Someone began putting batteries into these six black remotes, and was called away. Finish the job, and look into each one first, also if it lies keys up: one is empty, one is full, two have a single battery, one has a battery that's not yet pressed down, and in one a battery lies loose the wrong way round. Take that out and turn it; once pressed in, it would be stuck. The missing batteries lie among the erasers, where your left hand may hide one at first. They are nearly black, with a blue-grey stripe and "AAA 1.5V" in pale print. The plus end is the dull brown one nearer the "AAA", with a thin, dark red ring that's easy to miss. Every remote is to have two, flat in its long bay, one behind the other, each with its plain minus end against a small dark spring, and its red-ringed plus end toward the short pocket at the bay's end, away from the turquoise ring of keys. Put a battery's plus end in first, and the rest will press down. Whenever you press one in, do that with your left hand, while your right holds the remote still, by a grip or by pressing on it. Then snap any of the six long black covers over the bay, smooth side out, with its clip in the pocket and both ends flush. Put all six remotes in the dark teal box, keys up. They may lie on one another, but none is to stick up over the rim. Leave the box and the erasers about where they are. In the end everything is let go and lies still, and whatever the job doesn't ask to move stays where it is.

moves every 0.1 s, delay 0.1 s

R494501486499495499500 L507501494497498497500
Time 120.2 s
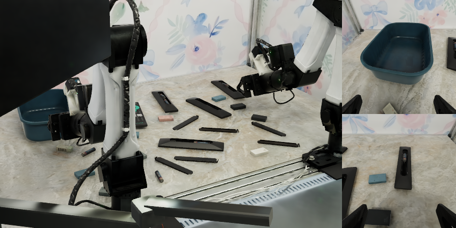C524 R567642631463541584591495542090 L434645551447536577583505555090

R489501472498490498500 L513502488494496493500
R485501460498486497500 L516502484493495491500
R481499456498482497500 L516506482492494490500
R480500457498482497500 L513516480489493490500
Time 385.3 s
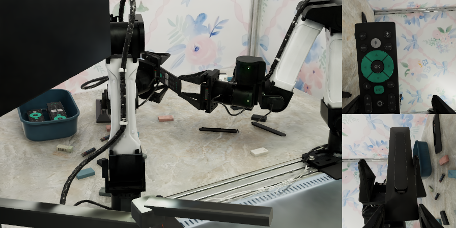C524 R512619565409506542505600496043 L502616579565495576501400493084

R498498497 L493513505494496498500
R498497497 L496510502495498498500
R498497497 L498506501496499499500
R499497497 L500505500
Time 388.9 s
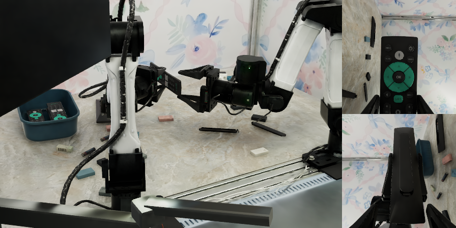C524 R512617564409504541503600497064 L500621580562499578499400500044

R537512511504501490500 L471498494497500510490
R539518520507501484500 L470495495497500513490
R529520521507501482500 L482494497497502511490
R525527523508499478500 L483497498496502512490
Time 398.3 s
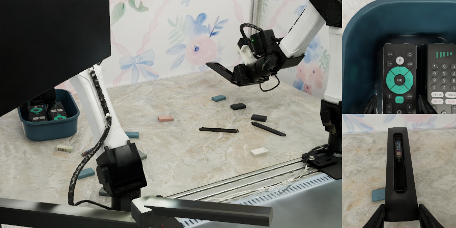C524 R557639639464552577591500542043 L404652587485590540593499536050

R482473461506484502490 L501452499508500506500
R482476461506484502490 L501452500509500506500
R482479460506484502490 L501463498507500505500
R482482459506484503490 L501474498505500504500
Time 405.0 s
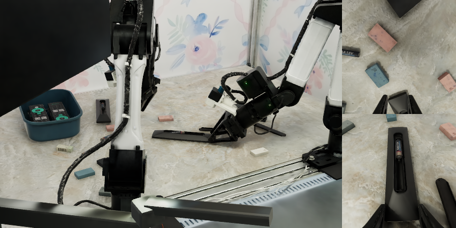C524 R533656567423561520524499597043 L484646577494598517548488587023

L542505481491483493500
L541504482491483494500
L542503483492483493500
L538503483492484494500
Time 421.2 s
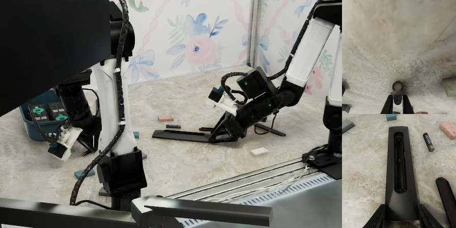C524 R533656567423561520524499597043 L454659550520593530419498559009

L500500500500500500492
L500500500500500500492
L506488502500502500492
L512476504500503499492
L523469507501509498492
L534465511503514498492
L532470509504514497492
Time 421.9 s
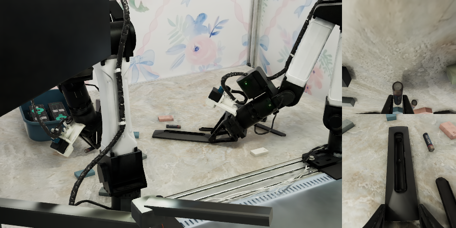C524 R533656567423561520524499597043 L457655551521593528422499563009

L537476508504516495492
L539480509503517495492
L536481510504516495492
L539482512504517495492
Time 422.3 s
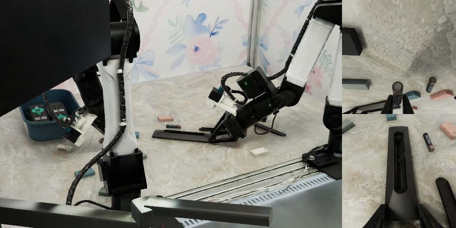C524 R533656567423561520524499597043 L470650554529592526435499576009

L540485511504518494492
L536487510503516495492
L540490510503517494492
L542492510503518494492
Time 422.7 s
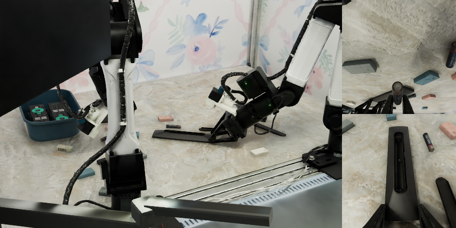C524 R533656567423561520524499597043 L479647557535591524447498585009

L537492509502516494492
L540492511503517494492
L541492512503517493492
L537492510503515494492
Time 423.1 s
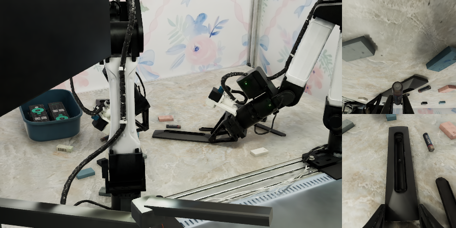C524 R533656567423561520524499597043 L490647560542589519462498593009

L540492510502517494492
L541492510502518494492
L537493509502516494492
L540494507502517493492
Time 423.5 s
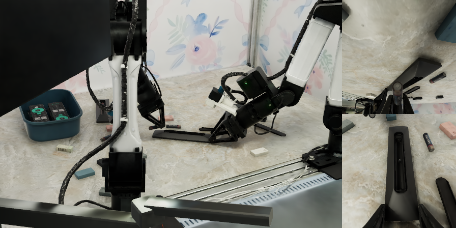C524 R533656567423561520524499597043 L503646564548587512481497598009

L541495507502518493492
L537494507502516494492
L538495507502516494492
L535495505501515494492
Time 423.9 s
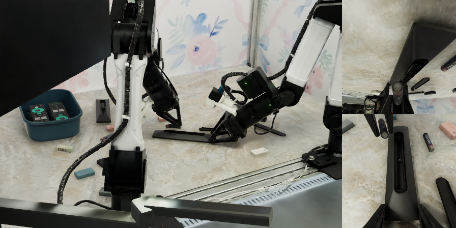C524 R533656567423561520524499597043 L512647566552585506495496600009

L533496506501515494492
L527496503501512495492
L522498500500509495492
L519498499500507496492
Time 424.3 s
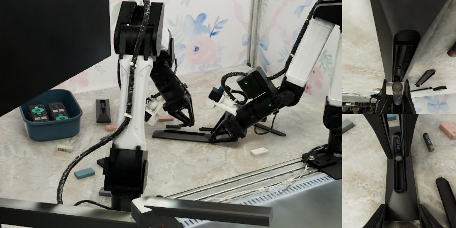C524 R533656567423561520524499597043 L521648569555584501508494599009

L518499500500505496492
L517499500500505496492
L516499501500504496492
L512497503501503496492
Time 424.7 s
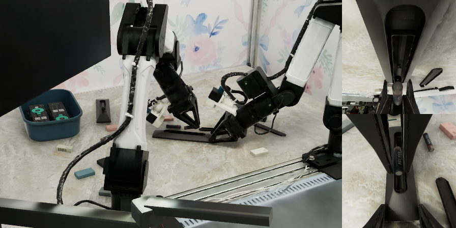C524 R533656567423561520524499597043 L524649568556583497513494599009

L510498502500502497492
L508500502499502497492
L507502501499502497492
L507501501499501497492
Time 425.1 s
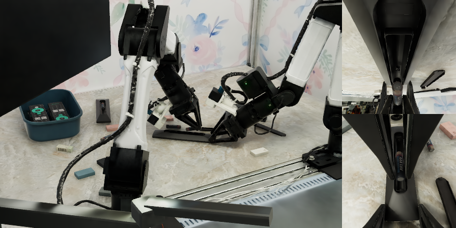C524 R533656567423561520524499597043 L525651568556583496514495599009

L507498500500501497492
L507496500500501497492
L507496500500501497492
L507496500500501497492
L507496500500501497492
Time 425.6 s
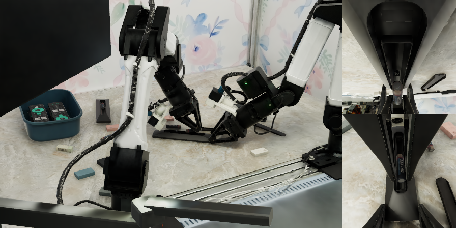C524 R533656567423561520524499597043 L525652568556583496514496599009

L506496500
L504497501
L502497501
L501498501
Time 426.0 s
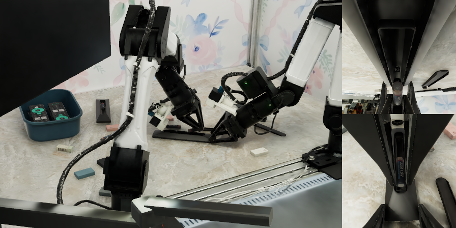C524 R533656567423561520524499597043 L527651568558582495515496599009

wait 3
L500503499499500500492
L500506499498500500492
L500509498497500500492
L500508498
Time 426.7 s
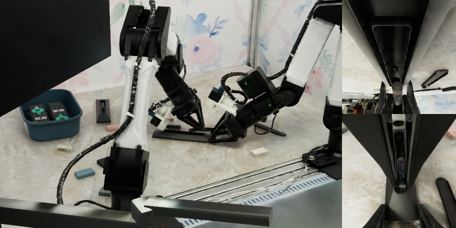C524 R533656567423561520524499597043 L527651568558581494515496599009

L500507498
L499508498498500501492
L499508497
L499508497
L499508497
L499508497
L499508497
L499508497
L499508497
L499508497
L499507497
L499507497
L499507498
L499507497
L499507497
L499507498
L499504498
L499501499500500500492
L499504498499500500492
L499507497498500501492
L499507497
L499507497
L499507497
L499507497
L499507497
L499507497
L499507497
L499507497
L499507497
L499507497
L499507497
L499507497
L499507497
L499507497
L499504498
L499501499500500500492
L499504498499500500492
L499507497498500501492
L499507497
L499507497
L499507497
L499507497
L499507497
L499507497
L499507497
L499507497
L499507497
L499507497
L499507497
L499507497
L499507497
L499507497
L499504498
L499501499500500500492
L499504498499500500492
L499507497498500501492
L499507497
L499507497
L499507497
L499507497
L499507497
L499507497
L499507497
L499507497
L499507497
L499507497
L499507497
L499507497
L499507497
L499507497
L499504498
L499501499500500500492
L499504498499500500492
L499507497
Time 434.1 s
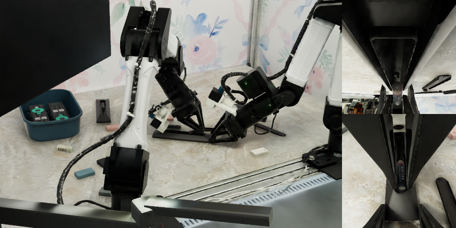C524 R533656567423561520524499597043 L527652568558581493515497599009

L499507497498500501492
L499507497
L499507497
L499507497
L499507497
L499507497
L499507497
L499507497
L499507497
L499507497
L499507497
L499507497
L499507497
L499507497
L499504498499500500492
L499501498
L499504498
L499507497
L499507497498500500492
L499507497
L499507497
L499507497
L499507497
L499507497
L499507497
L499507497
L499507497
L499507497
L499507497
L499507497
L499507497
L499507497
L499504498
L499501498500500500492
L499504498499500500492
L499507497
L499507497498500500492
L499507497
L499507497
L499507497
L499507497
L499507497
L499507497
L499507497
L499507497
L499507497
L499507497
L499507497
L499507497
L499507497
L499504498
L499501498500500500492
L499504498499500500492
L499507497498500500492
L499507497
L499507497
L499507497
L499507497
L499507497
L499507497
L499507497
L499507497
L499507497
L499507497
L499507497
L499507497
L499507497
L499507497
L499505498500500504492
L500502498502500508492
L499505498501500508492
L499506498500500506492
L499503499499499503492
L499501499
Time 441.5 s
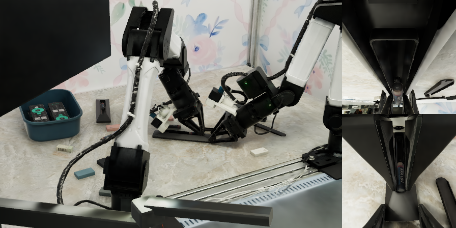C524 R533656567423561520524499597043 L527654568552585493516497599009

hold
hold
hold
hold
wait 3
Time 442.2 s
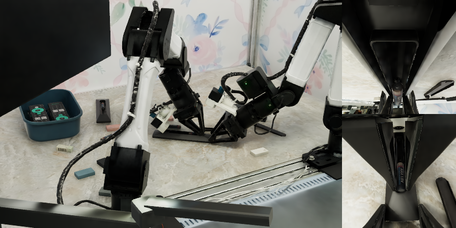C524 R533656567423561519524499597043 L527654568552585494516498599009

L499500498
L499500498
L499500498
L499500498
L492500499
L486499500
L485499501
L487499500
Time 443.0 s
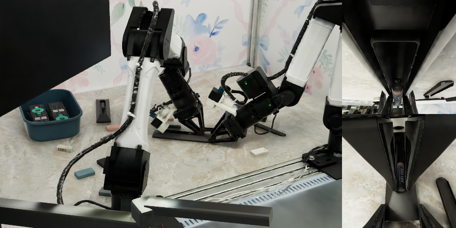C524 R533656567423561519524499597043 L527654568552585493516498599009

L488499500
L488499500
L488499501
L488499501
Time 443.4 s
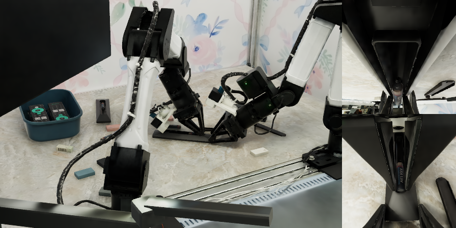C524 R533656567423561519524499597043 L527654568552585493516498599009

L489500500
L490501501501499502514
L494500500501500502506
L495501500
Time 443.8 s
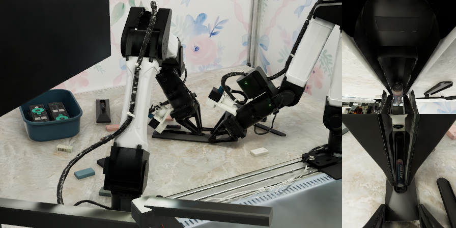C524 R533656567423561519524499597043 L525654568553584492516500599014

L501498502
L503498501
L503498501
L502498501
L502493503504501500500
L501488504505500500500
L501487505505500500500
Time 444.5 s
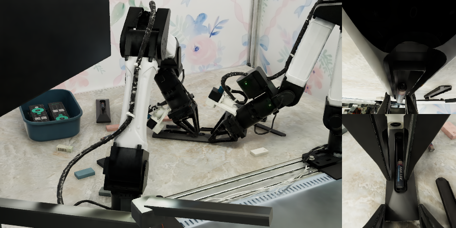C524 R533656567423561519524499597043 L524655568552585492515500599016

L501485505505500499500
L505484504506500504500
L508483503506500509500
L510483503506499510500
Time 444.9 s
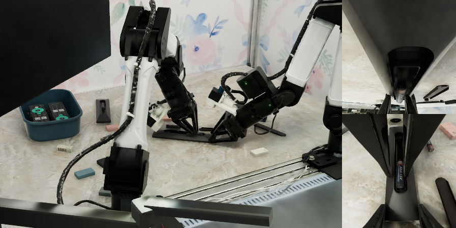C524 R533656567423561520524499597043 L522655568547588494516498599015

L512483503505499505500
L511483504503499500500
L509483505502498497500
L510483505502499495500
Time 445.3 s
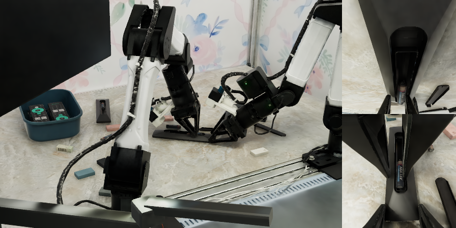C524 R533656567423561520524499597043 L523655567537593496517497599015

L511483505502499495500
L511484505502499494500
L510485505503499495500
L509488503502500495500
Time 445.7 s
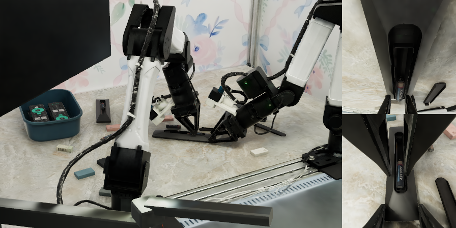C524 R533656567423561520524499597043 L523653568538593497516497599015

L507491502502500496500
L505495502
L502499500
hold
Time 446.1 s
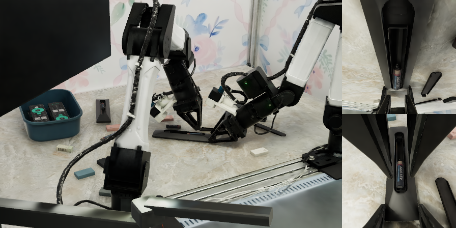C524 R533656567423561520524499597043 L525650569541591498515495599015

hold
hold
hold
L500502500
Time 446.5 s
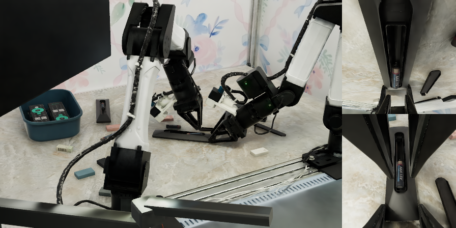C524 R533656567423561520524499597043 L525650569541591499515494599015

L499502499
L499502499
L499502498
L499502499
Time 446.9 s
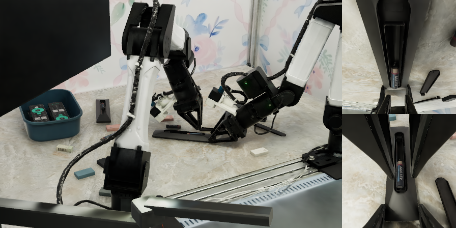C524 R533656567423561520524499597043 L525650569541591499515494599015

hold
hold
hold
L500502499499501501485
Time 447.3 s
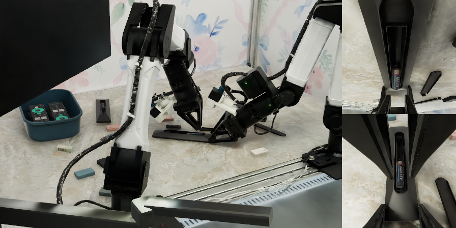C524 R533656567423561520524499597043 L525651569541591499515494599015

L500504498499502501485
L499504498
L499503498
L499503498
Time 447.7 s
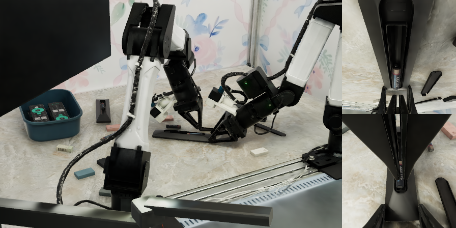C524 R533656567423561520524499597043 L525651569541591499516494599000

L499503498
L499509498497502501500
L499515498496502501500
L498519497494501502500
L498524496493501503500
L493533494492501505500
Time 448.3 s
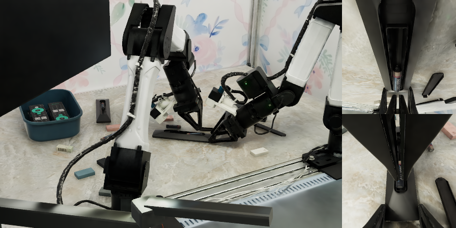C524 R533656567423561520524499597043 L525652568541591497516495599000

L490537492493501506500
L488539491493501508500
L489538491493501507500
L489536491493500507500
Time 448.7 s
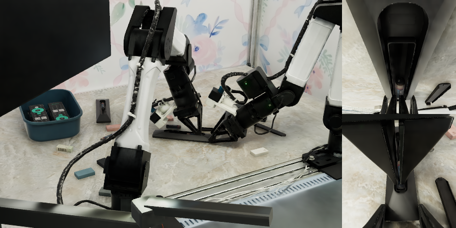C524 R533656567423561520524499597043 L525655568541591495517498599000

L489534491493500507500
L494519495495500504500
L499503499498500501500
L499504499
L499504499
L498505499
L498505499
L498505499
L498505499
L498505499
L499505499
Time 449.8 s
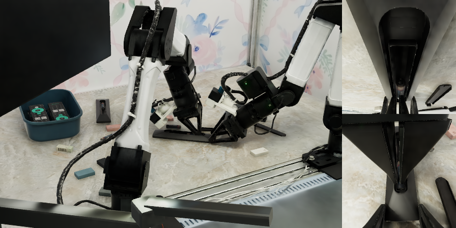C524 R533656567423561520524499597043 L525655568540592495517498599000

L499505500
L499504499
L500504499
L500504499
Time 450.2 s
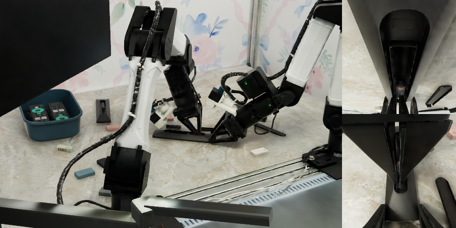C524 R533656567423561520524499597043 L525655568540592494517499599000

L500504499
L500504499
L500504499
L500504499
L500504499
L500504499
L500503499
L500503499
L500491499
L500479499
L493470502501503501500
L487462506503505501500
L479463513507512501500
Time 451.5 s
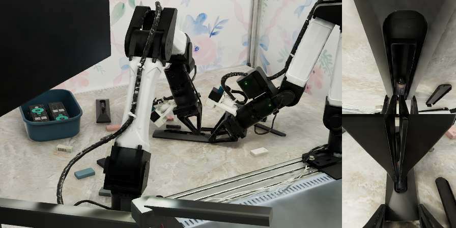C524 R533656567423561520524499597043 L525654568538592493518500598000

L474468516509517502500
L468477519510521503514
L467484519510523504506
L468488519510525504509
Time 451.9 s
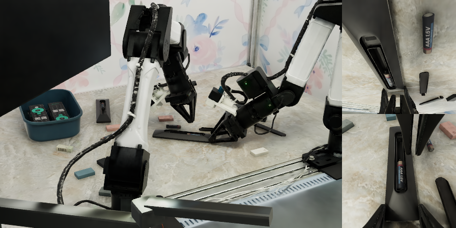C524 R533656567423561520524499597043 L519648574536593494533493594005

L469489520511525504500
L471490520511524504516
L474491518511522504511
L478490516510519503506
